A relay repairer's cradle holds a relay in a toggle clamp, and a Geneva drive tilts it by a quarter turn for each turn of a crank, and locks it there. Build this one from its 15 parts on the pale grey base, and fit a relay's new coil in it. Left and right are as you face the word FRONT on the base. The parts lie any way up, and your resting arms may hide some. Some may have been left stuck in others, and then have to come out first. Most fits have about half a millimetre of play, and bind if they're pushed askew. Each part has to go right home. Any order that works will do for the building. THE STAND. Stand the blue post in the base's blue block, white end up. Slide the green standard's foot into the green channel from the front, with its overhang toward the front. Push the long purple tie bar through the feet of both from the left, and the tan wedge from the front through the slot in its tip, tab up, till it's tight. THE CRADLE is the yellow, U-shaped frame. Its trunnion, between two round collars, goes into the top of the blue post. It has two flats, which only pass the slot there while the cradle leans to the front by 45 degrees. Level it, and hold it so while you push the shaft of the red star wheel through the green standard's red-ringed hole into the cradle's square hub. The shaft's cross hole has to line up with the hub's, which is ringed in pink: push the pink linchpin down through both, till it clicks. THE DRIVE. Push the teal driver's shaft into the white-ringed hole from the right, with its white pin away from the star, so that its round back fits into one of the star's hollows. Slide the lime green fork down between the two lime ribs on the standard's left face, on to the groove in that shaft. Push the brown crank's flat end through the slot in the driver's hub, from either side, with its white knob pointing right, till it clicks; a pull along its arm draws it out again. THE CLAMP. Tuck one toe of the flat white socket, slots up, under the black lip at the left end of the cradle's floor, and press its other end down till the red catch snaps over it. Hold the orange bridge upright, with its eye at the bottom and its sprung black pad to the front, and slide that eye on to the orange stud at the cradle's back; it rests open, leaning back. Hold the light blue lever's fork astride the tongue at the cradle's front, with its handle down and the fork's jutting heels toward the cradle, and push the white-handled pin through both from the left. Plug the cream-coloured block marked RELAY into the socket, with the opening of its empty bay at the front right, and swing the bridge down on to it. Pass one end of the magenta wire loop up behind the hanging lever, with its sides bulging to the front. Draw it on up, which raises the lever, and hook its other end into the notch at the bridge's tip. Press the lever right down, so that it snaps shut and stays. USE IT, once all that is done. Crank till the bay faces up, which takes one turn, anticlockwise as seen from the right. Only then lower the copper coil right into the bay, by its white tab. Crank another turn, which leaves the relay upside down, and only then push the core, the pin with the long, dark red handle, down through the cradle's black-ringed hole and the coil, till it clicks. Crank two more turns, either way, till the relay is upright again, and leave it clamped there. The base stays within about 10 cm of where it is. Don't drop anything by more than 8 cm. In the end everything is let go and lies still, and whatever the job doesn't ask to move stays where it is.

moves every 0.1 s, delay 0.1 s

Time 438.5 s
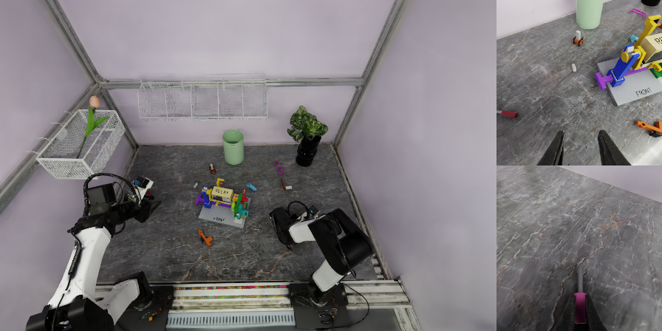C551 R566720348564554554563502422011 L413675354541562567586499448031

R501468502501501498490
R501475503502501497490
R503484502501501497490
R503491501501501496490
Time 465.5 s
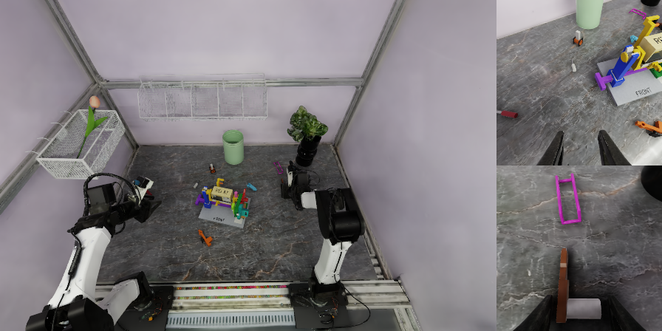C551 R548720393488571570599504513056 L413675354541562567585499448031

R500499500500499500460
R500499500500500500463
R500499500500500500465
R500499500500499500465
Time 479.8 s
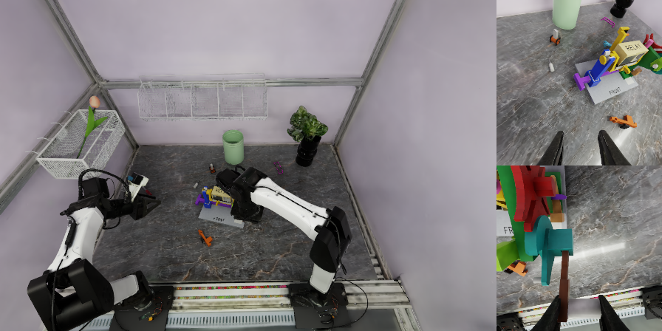C551 R499681332501600507597501475037 L414675353562558553575474440031

R499495498498500505490
R499495498498500505490
R499495498498500505490
R499495498498500504490
R499495498498500504490
R499495498499499503490
R499496498
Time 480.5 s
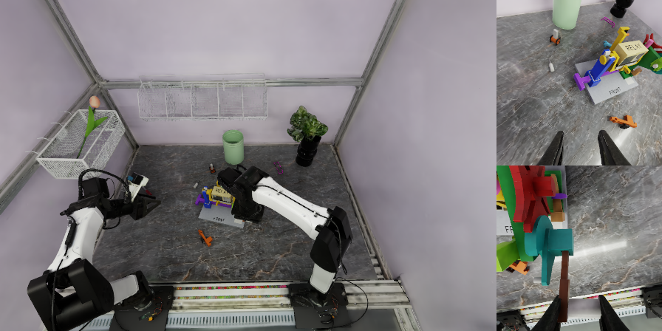C551 R500681333499600506597503475037 L414675353562558553575474440031

R499496498
R499498497
R499499497
R499499497
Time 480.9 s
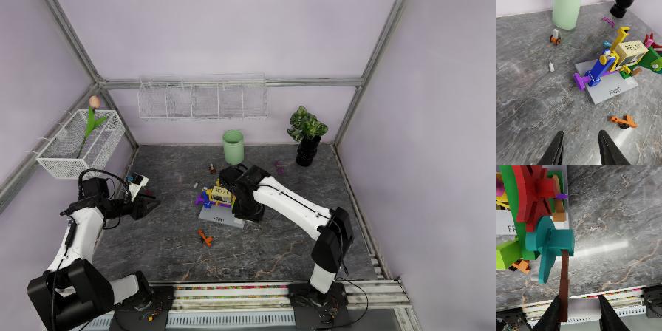C551 R500680333497600506597504475037 L414675353562558553575474440031

R498499498
R498499498
R498500498
R498500498
R498500498
R498500498
R499500498
hold
R500499499496500499490
R502497499493499499490
R501497500492499499490
R499503501490499498490
R496509500488498498490
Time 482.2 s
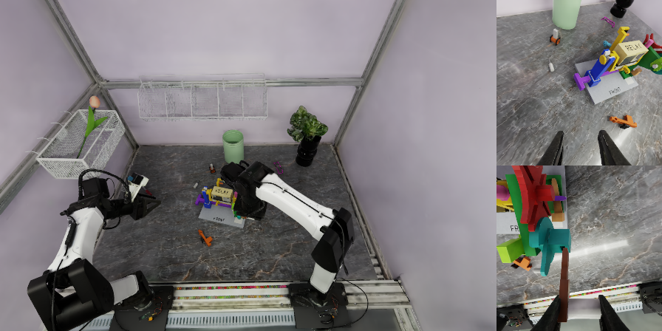C551 R501676333498600505597504474037 L414675353562558553575474440031

R494510499487497498490
R494508500487498499490
R493507500487498500490
R494508498490498500490
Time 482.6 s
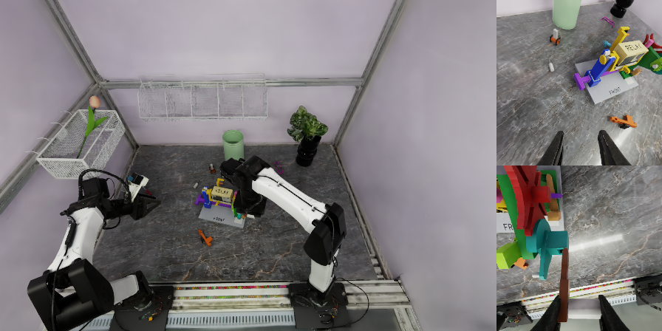C551 R501676334500600498597499475037 L414675353562558553575474440031

R494510496492498500490
R494509495493498500490
R493509497494499501490
R493509497495499501490
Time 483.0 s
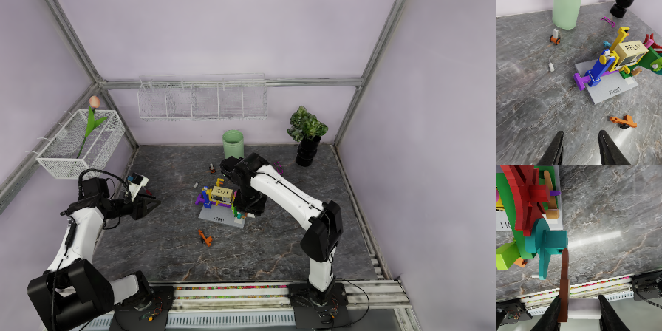C551 R501676334501600494597498476037 L414675353562558553575474440031

R494509498496499501490
R496506499
R497503500
R498503501
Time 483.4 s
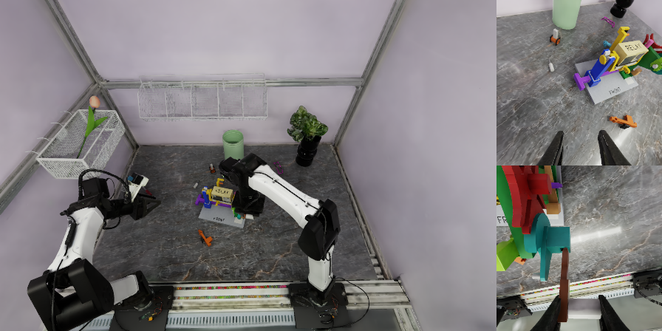C551 R500677334500600490597497477037 L414675353562558553575474440031

R499502501
R499501502
hold
hold
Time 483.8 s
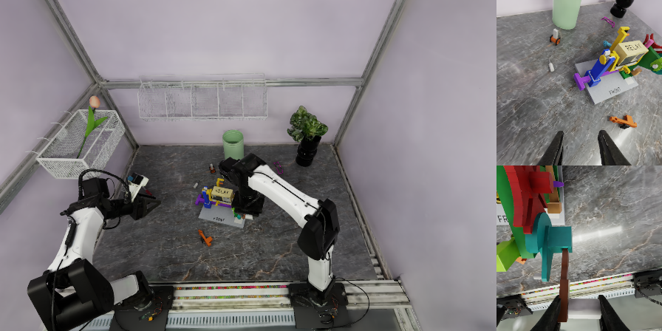C551 R500678334500599490597498477037 L414675353562558553575474440031

hold
R499501502499500501490
R498502503498500503490
R498503503498500504490
R499502503498500504490
R500501501
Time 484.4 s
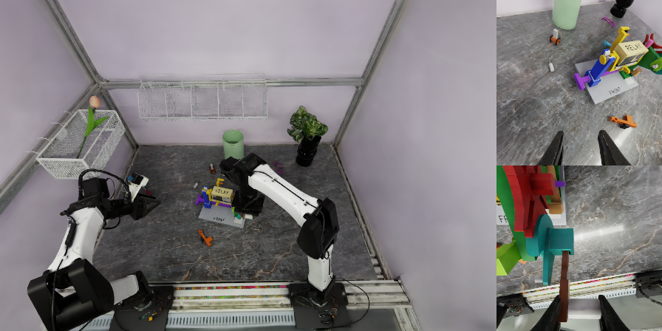C551 R499679334498599488597499477037 L414675353562558553575474440031

R500499499
R500498499
R500498499
R500497499
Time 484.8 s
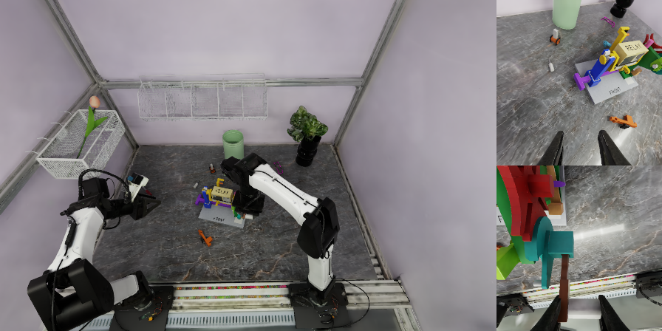C551 R500679335497599487597500477037 L414675353562558553575474440031

R500497499
R500497499
R500497499
R500497499
R500497500
R500497500
R500497500
R500497500
R500497500
R500498500
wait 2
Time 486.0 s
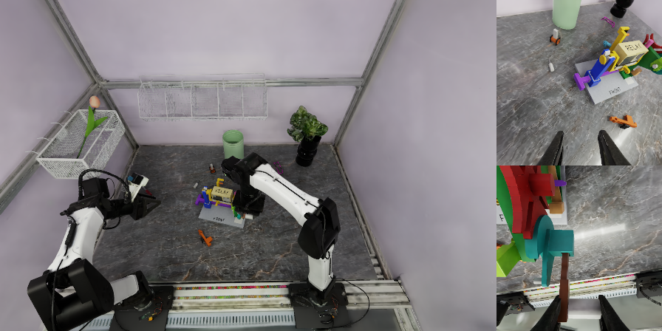C551 R500679334496599487597500477037 L414675353562558553575474440032

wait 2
R499501502501500499490
R498503505503500499490
R497503505
R497504505
R499505506503501498490
R499506507503501498490
R499507507503501497490
R499505505502501497490
R500504503501501498490
